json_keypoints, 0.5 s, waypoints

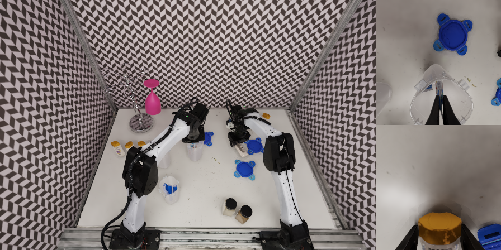R 467 -174 13, 1 0 -100, 40 -92 0, 49. L 400 62 149, 33 -10 -94, 1 -99 11, 5. Camera -112 75 887, 63 2 -78, 1 -100 -2
{"right": {"points": [465.8, -174.7, 133.0, 453.0, -142.7, 13.0, 480.4, -206.0, 13.1]}, "left": {"points": [360.8, 73.7, 261.2, 400.6, 49.4, 150.0, 400.4, 73.9, 147.3]}}

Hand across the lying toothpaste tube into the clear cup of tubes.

{"right": {"points": [462.3, -177.4, 132.2, 449.6, -151.7, 12.2, 472.4, -204.5, 12.2]}, "left": {"points": [370.7, 71.5, 234.3, 399.8, 40.0, 120.9, 399.7, 74.6, 116.6]}}
